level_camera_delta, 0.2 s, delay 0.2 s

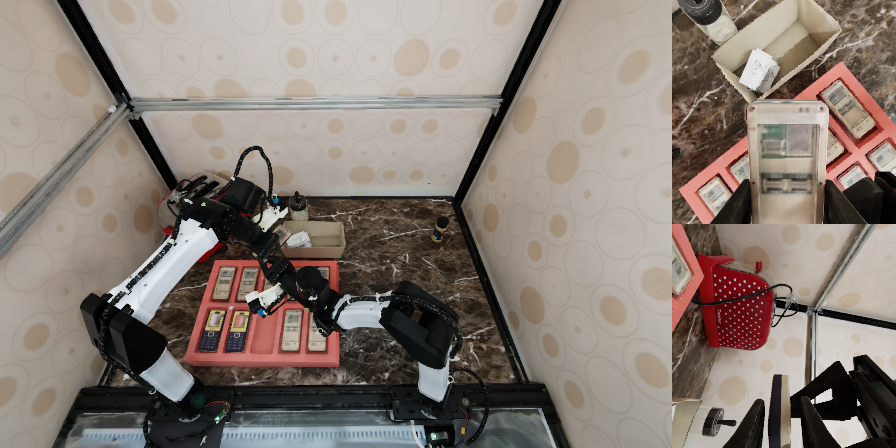R -190 666 430, -78 -1 63, -12 -98 -16, 28. L -177 647 474, 28 89 36, 78 1 -62, 48. Camera 885, 0 77 64, 100 0 0

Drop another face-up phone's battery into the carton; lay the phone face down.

R520502485500500500528 L499497500500500499489
